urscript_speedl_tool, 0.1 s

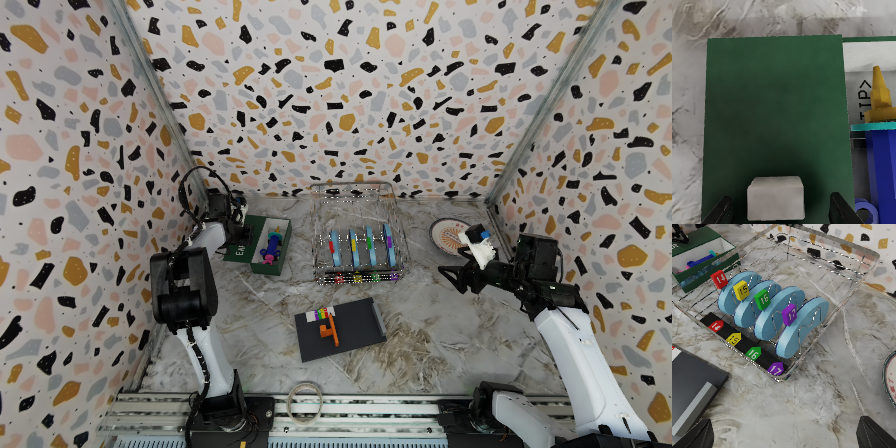R 302 617 403, -57 51 64, 75 1 66, 80. L -294 783 604, 6 83 56, 99 0 -11, 52. Camera 870, 1 77 64, 100 -2 0

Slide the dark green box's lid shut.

speedl(in_tool([0.000, 0.000, 0.000, 0.00, 0.00, 0.00]), a=5) # right
rq_move(36) # right
speedl(in_tool([0.000, 0.000, 0.000, 0.00, 0.00, 0.00]), a=5) # left
rq_move(110) # left
